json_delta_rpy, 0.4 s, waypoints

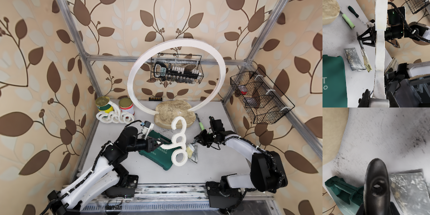R 276 -160 88, 28 51 -81, -55 -61 -58, 25. L 147 91 260, 34 -89 -32, -50 -46 74, 17. Camera -176 90 909, 66 1 -75, 7 -100 4

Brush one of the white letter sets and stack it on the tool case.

{"right": {"position": {"x": -23.4, "y": 48.5, "z": 30.0}, "rotation": {"roll": -0.4, "pitch": 3.6, "yaw": 2.4}, "grip": 0.23}, "left": {"rotation": {"roll": 0.3, "pitch": 0.0, "yaw": 0.5}, "grip": 0.00}}
